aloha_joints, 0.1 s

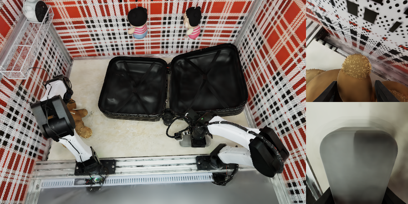R joints 39 67 29 -53 0 -51, 115 -212 20, -2 -1 -100, 100 -2 -2, 60. L joints 22 103 73 -65 -41 -100, 244 519 112, -31 59 -75, 88 48 1, 55. Camera -166 17 930, 50 -1 -86, -4 -100 -1
[0.383, 1.801, 1.279, -1.141, -0.710, -1.738, 0.61, 0.678, 1.173, 0.503, -0.916, 0.004, -0.898, 0.66]

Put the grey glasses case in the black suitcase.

[0.381, 1.802, 1.284, -1.161, -0.715, -1.741, 0.43, 0.678, 1.173, 0.503, -0.916, 0.004, -0.898, 0.56]
